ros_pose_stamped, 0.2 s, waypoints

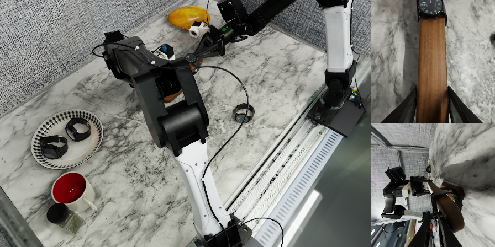R 415 -115 98, 20 95 -22, -2 -22 -98, 14. L 422 58 77, 0 -56 -83, -100 0 0, 51. Camera -6 421 693, 37 -42 -83, -75 -66 0
right_pose: {position: {x: 0.4148, y: -0.1152, z: 0.0977}, orientation: {x: -0.777, y: 0.072, z: -0.073, w: 0.621}}
right_gripper: {position: 0.0141}
left_pose: {position: {x: 0.4222, y: 0.0581, z: 0.0775}, orientation: {x: 0.676, y: -0.676, z: 0.208, w: 0.208}}
left_gripper: {position: 0.0506}

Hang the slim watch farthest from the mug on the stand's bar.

right_pose: {position: {x: 0.4257, y: -0.1285, z: 0.1142}, orientation: {x: -0.782, y: 0.085, z: -0.070, w: 0.613}}
right_gripper: {position: 0.0138}
left_pose: {position: {x: 0.4224, y: 0.0584, z: 0.0773}, orientation: {x: 0.676, y: -0.676, z: 0.208, w: 0.207}}
left_gripper: {position: 0.0395}
